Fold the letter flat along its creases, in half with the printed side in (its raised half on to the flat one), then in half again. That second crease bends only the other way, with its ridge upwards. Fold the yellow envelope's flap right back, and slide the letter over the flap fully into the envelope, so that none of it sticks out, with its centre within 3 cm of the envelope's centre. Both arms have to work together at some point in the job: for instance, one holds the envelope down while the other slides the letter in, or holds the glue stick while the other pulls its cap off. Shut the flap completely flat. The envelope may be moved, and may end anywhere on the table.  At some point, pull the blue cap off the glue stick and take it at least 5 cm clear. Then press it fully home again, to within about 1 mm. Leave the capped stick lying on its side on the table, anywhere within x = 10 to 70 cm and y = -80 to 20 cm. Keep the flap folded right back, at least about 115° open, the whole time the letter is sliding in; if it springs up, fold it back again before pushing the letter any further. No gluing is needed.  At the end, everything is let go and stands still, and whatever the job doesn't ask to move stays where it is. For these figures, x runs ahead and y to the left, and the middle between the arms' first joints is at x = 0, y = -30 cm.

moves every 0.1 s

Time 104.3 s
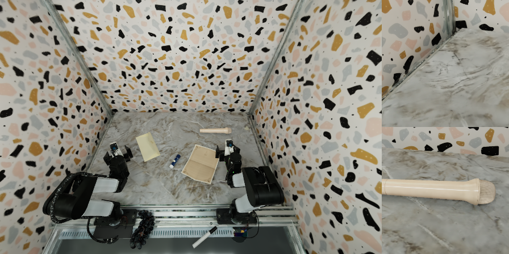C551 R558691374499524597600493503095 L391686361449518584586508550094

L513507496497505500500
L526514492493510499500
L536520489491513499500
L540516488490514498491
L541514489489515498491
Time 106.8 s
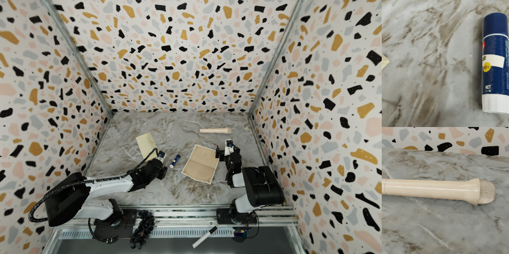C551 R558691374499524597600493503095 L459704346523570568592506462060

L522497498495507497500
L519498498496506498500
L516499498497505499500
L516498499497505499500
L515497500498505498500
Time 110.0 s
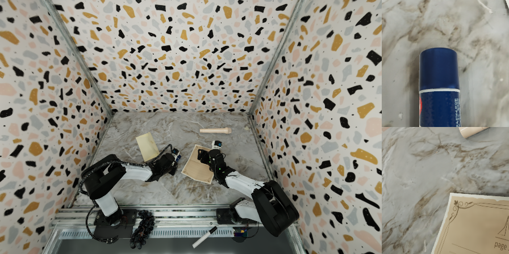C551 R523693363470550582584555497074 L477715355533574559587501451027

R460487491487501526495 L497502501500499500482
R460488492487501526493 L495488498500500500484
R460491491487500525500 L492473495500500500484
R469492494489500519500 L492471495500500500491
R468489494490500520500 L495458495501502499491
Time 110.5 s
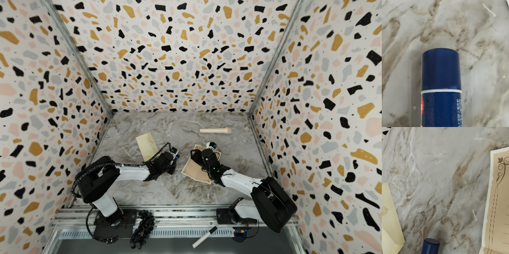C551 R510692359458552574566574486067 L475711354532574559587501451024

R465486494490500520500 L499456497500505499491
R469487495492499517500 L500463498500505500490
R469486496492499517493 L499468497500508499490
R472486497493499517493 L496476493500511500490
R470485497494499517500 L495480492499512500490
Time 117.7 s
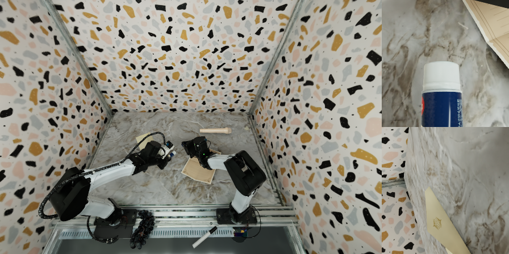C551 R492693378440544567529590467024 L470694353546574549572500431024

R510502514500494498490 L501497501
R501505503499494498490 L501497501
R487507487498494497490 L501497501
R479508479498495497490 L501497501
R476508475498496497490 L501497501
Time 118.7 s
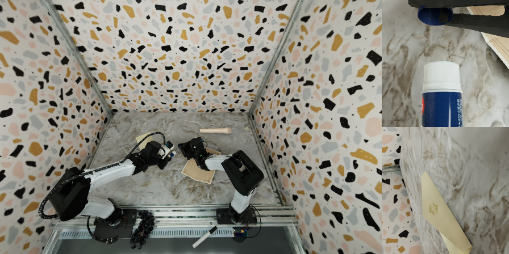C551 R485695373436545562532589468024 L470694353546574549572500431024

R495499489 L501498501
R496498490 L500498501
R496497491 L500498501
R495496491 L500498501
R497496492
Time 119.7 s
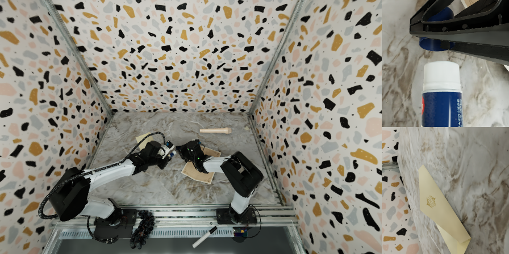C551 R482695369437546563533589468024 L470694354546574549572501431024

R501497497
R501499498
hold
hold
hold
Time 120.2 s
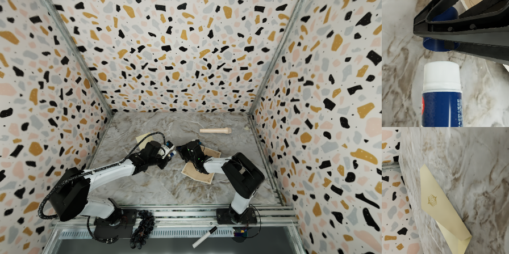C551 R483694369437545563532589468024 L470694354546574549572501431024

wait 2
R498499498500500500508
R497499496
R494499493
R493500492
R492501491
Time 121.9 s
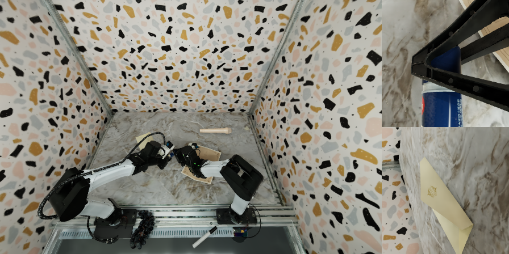C551 R478694364439545566532589469025 L470693353547574549571501430024

R490499491499495501500
R490499491499495501500
R490499491499495501500
R491499492499495501500
R492499492499495501500
R492498494499496501500
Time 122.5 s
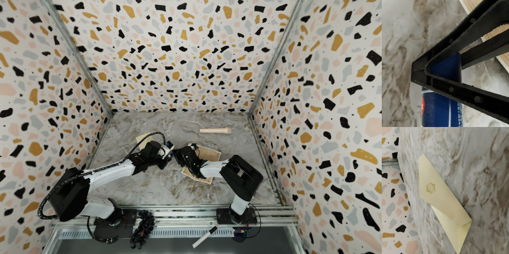C551 R477695363439545565533589468025 L470694353547574548572500430024

R495498496500497501500
R495498496500497501500
R495498496500497501500
R495498496500497501500
R495498497500497501500
R495498497500497501500
R495498497500497500500
R495498497500497500500
R496498497
R496498498 L501499502
R496497498 L501498502
R496497498 L501499502
R496497498 L502498502
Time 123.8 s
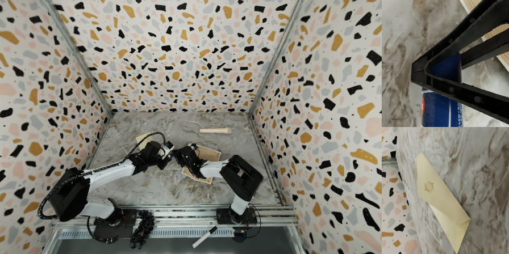C551 R477695362439546564533589468025 L470694353547574548572500430024

R496497498 L502498502
R496497499 L502498502
R496497499 L501498502
R498497500501498501524 L501498502
R500497502501498501524 L501498502
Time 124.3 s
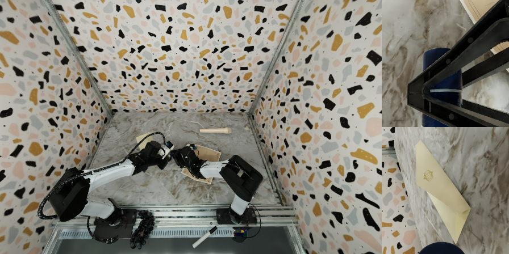C551 R473695359433546558534589469040 L470694353546574549572501431024

R506497508501503500515
R517500521502510499500
R529499512502511498500
R541496503502512497500
R547497499501513496500
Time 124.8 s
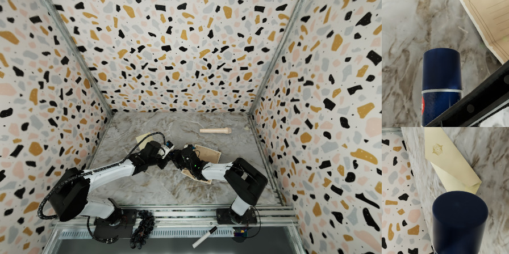C551 R472691354427543554533590472048 L470693354547573550572501431024

R548499499502512492500
R547508503502512487500 L499503498
R545521508501511480500 L484506497497497500490
R541528513501510476500 L469509496497495500490
R538531517501509475500 L459511494498493501490
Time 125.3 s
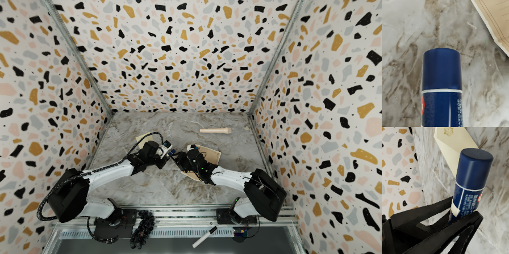C551 R478684345424544548540590481048 L465695354545574551575501434024

R535527520502509475500 L456509492499493500490
R534518522504509476500 L459506492500494499490
R533514523506509477500 L460507493500495500490
R534515524506509476500 L459509493500496500490
R534517524506508475500 L460509492500496500490
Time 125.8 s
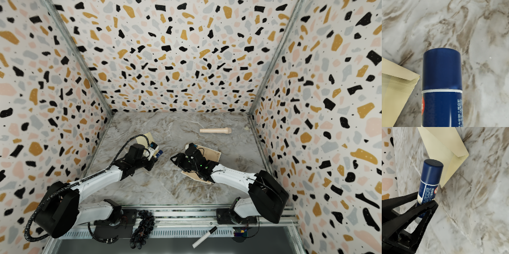C551 R479684343428555543557582492048 L447698353538574556583500444024

R535518524506508475500 L461510491500497500490
R535517523506508474500 L462509491500497500490
R536518522506508474500 L462510492500497500490
R535517523506508474500 L464510491499497500490
R535518522506508474500 L464511491499498500490
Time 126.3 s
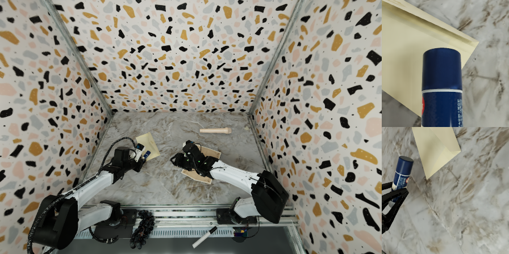C551 R480683342433564538570571505048 L428700353530573561589500455024

R536519522507508473500 L464511490499498500490
R536520522507508472500 L465512489499499500490
R537522523507508471500 L466513489498499499490
R537522523507508471500 L466513490498500499490
R537524523507508471500 L469514491498500499490
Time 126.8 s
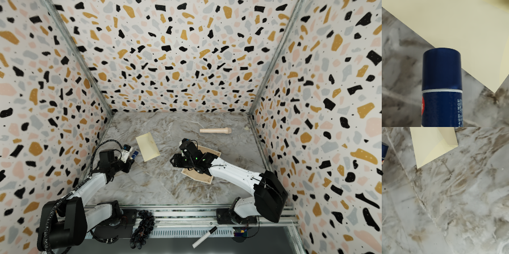C551 R481680341439571535579559519048 L410703353522572565594501466024

R538525522507507468500 L474523491497502499490
R539524522509505466500 L478530493498504498490
R538523524508508470500 L489524495499505498490
R540523523508507469500 L498522494501506498490
R541522523509506467500 L504519494503507499490
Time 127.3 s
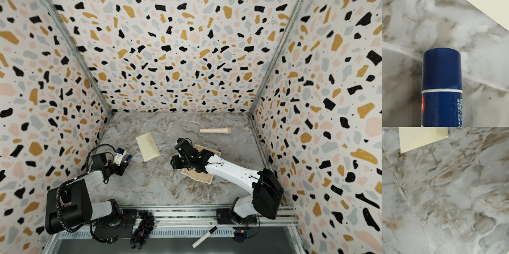C551 R482680339448578534585543531048 L400711351520575563595500469024

R540520522510504464500 L506516494502506498490
R541519522512502463500 L506511494501505498490
R543519521512502462500 L506502497502504498521
R545519522512502461500 L507502496501504498521
R544518522513502461500 L507504494499503498515
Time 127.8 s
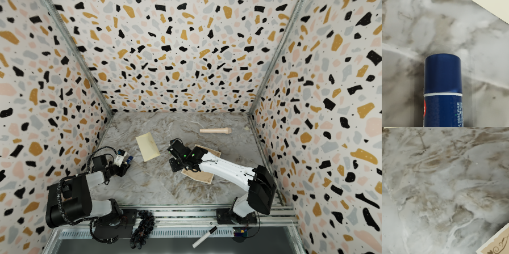C551 R482679337463587534585517550048 L400714352522573565594502466043

R545516522514501460500 L507505492498503497500
R546515522514500460500 L506505492498502497500
R546513523515500460500 L505504494498502498500
R546512523515500460500 L504504495
R546512521516499460500 L502502497
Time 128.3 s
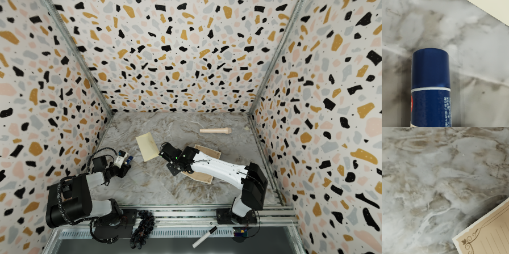C551 R483680335480591538575490565048 L401715351525573564593500464044

R547513519516499460500 L501502498
R548513517517499460500 L501502498
R549513514518498460500
R550512513518498461500
R550512512519498462495
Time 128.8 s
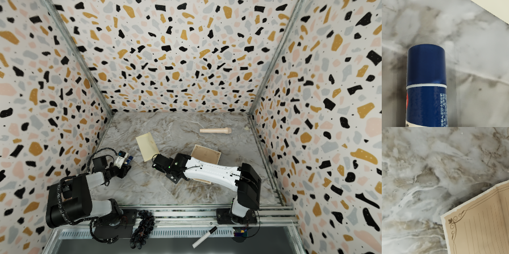C551 R486682329496590543557466575048 L402715350525573563593499464044

R551513514519499464495
R551515515518500465500
R548513518517502468500
R544510520517503471500
R542508521517504473500
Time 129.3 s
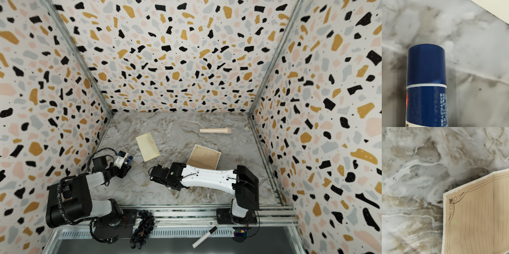C551 R490685324506587548541454578044 L402715350525573563593499464044

R541508522517504473500
R541507522517504474500
R540507522518503474500
R540505524517504476500
R537502527517505479500
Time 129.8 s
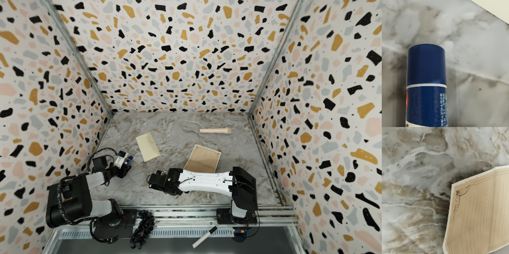C551 R491687321510585551533449579044 L402715350525573563593499464044

R536500529516506480500
R536500529516507481500
R536500529516507481500
R535500529516507481500
R531498527515506483500
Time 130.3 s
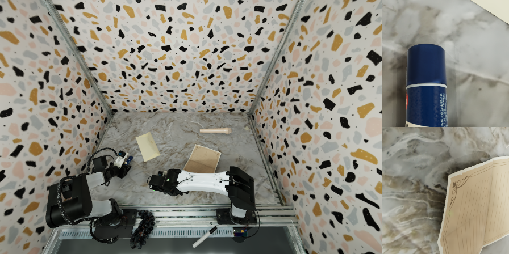C551 R493689322516584552531446578044 L402715350525573563593499464044

R524492525515504488500
R516487521514502492500
R509487516512500495500
R505488513510499497500
R502490511509499498500
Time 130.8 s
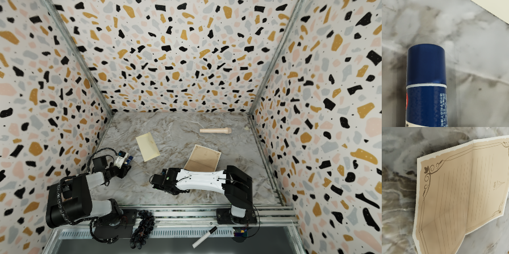C551 R499689326527577557528437572044 L402715350525573563593499464044

R501493509507499499500
R500495506504499500500
R500497503
R499498501
R498499500
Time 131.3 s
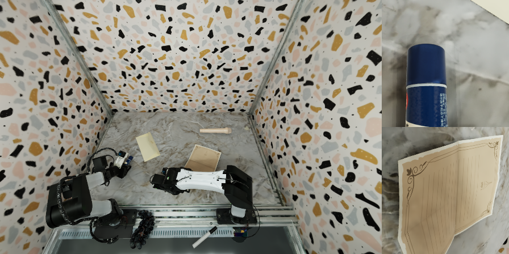C551 R500687328528574561527433569044 L402715350525573563593499464044

R498499499
R498499499
R498499499
hold
hold
hold
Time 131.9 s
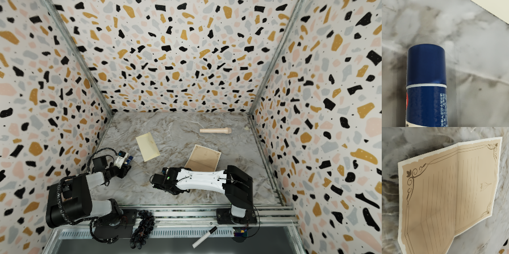C551 R500687328527574562527433569044 L402715350525573563593499464044

hold
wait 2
R497516500
R494530501
R494532501
R494537502
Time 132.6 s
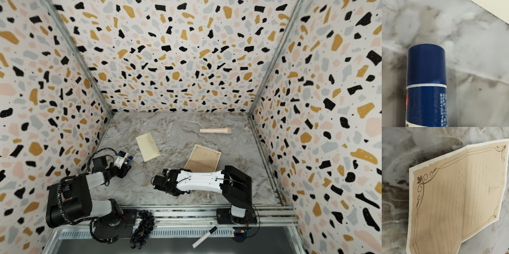C551 R499692328526574562527433569044 L402715350525573563593499464044

R496540504
R500540509
R502537516
R506531523
R510527527
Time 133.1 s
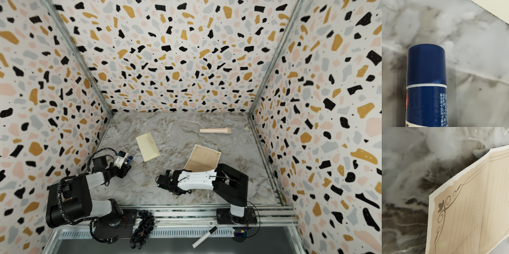C551 R503704333527575561528433569044 L402715350525573563593499464044

R506519520
R500511512
R494505505501498500494
R495505502501499500494
R497505501500499499488
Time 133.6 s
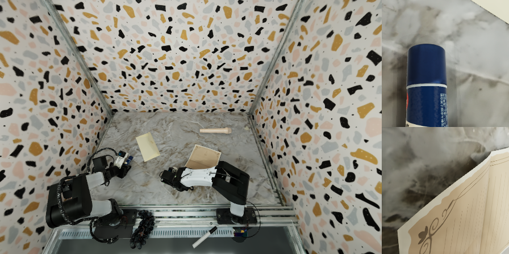C551 R504707337527575561528434569037 L402715350525573563593499464044

R499505501500499499488
R499504501500500498488
R500504500500500498488
R501503500500500498488
R499499501501500500489
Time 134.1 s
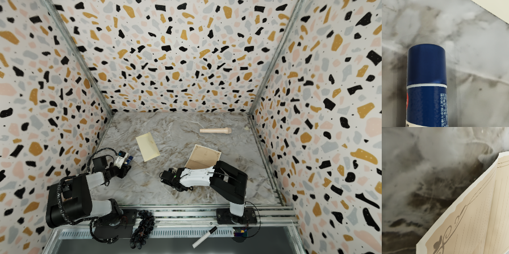C551 R504709337528574561527433569016 L402715350525573563593499464044

R499498501501500500494
R498500499499500501495
R498502497
R497502497
R497502497
R500494500498500502504
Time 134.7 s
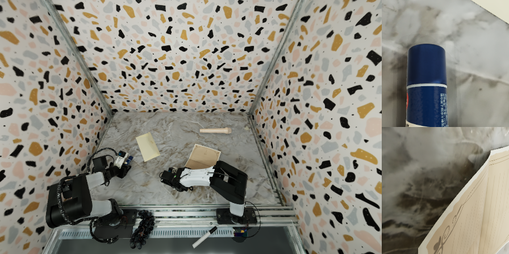C551 R505708338529573563526431568014 L402715350525573563593499464044

R502486502
R503479507
R503475510
R505475514498500501504
R507474516
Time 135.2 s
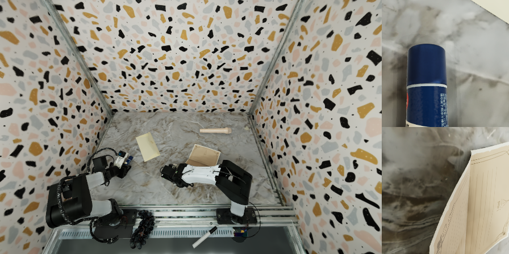C551 R505703340527575561528434569008 L402715350525573563593499464044

R506479513500500500504
R505485508501499499504
R506487506494499502500
R507486507487499505504
R508485509482499508500 L500486494
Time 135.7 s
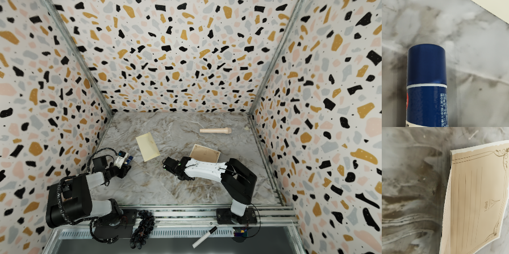C551 R506698345525580555530439574002 L402715350525573563593499464044

R507487509481499508504 L501473487
R507489506482498507500 L501462483
R519484507484499507500 L507453489502502499500
R531479507486501507500 L515451493501505496500
R538477507488502507500 L531463495502508494500
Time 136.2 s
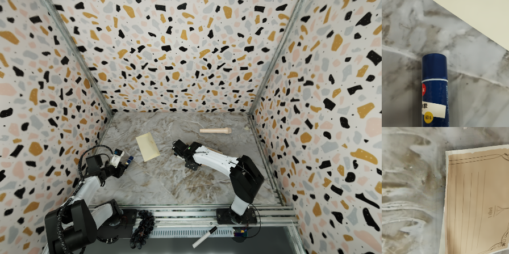C551 R513694349518592536538460583002 L402701346523572566593502464044

R537476507491501506500 L543476494503510492500
R528478507494500506500 L547486493504511491500
R527480506495499506500 L546491493505509491500
R528480507495500506500 L546493494505508491500
R529479508496500506500 L547490498508508491500
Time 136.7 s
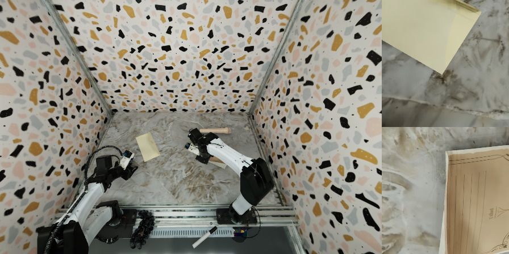C551 R525689352512596525545473585002 L421699342539568562586496449044

R529478508496500506500 L544486502509506492500
R529479507496499506500 L542484504510505492500
R529479506496499506500 L542482506511504492500
R521483503498498504500 L529483508510501493500
R520481502498498504500 L529481508511501493505
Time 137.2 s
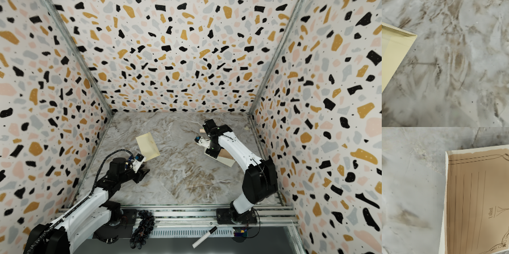C551 R536684356505598518550482585002 L438699340551562560579494439045

R521480502497499505500 L533480508511502493505
R526477504497500506500 L542481505511504492500
R523482503498500504500 L533482506510502493500
R523482504496499504500 L532480507511501492500
R524480506495498505500 L536478506512502491500
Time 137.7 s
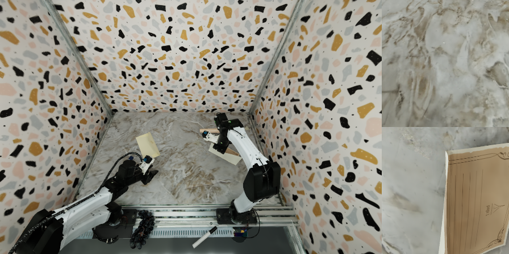C551 R544677359499599515553488584002 L451699338557557559574495433048

R529475511494499506500 L544479503512504490500
R524482507494499504500 L535479504511503490500
R512492498494512504500 L535477506512502489500
R503499492493526505500 L539476505512503488500
R500500492494540506500 L547478501512505488500
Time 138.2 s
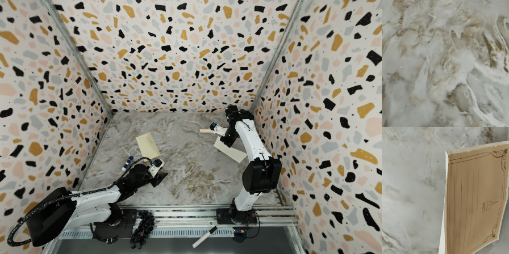C551 R552672362494599512565495576002 L466701335565552555567496426048

R501500495495535505500 L537476503511504488500
R501500497496539505500 L538471505513503486500
R501500498496544506500 L543468505514504485500
R502499499496550506500 L552472501513506485500
R502500499497540505500 L543469504512505485500
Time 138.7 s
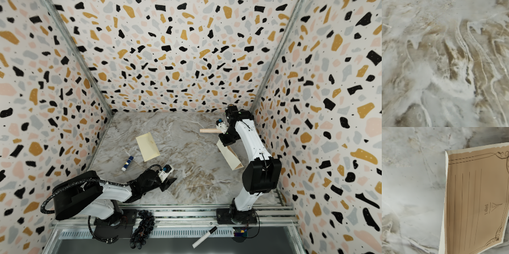C551 R552672361494599511593502537002 L479705331571548551559498419048

R502500499496544505500 L544465509512504483505
R502500499496549506500 L547467509512504483505
R502500499496551506500 L550473506511505485500
R502499499495558507500 L551478507511505485500
R502500499495565507500 L549481511511504485500
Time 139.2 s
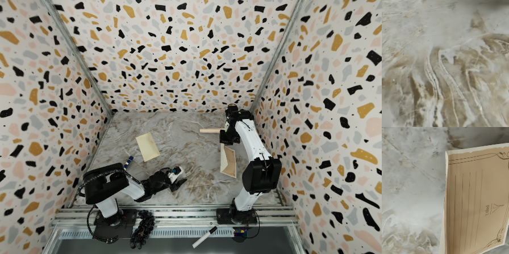C551 R552672360493599510597509479002 L494706331578540549554499416053

R502500499495555506500 L541480512509503486500
R503500500496556506500 L537483514508502488500
R503500500496555505500 L533483515508502488500
R503500500496554505500 L532488515507502490500
R504500500497540503500 L524487511506502492500
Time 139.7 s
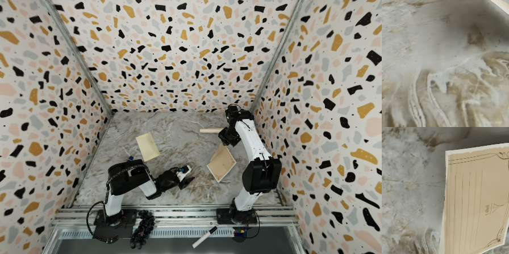C551 R552672359493599510568512428002 L504710336580535549553499415053

R504500500498525502500 L521485510506502492500
R504500500499514500500 L520484510506501492500
R504499500500507499500 L520487510505501492500
R504500500500504499500 L517488509505501493500
R504500500500503499500 L516486509505501493500
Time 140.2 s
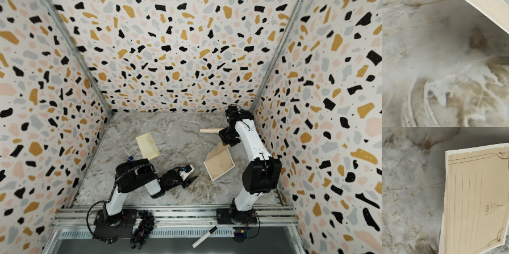C551 R551672359493599510552512415002 L508713338580534549553499415053

R503500500 L516485509505501493500
R503500500 L516486509505501493500
R502500500 L516486508504501494500
L514486506504502494500
L512484505504502494500
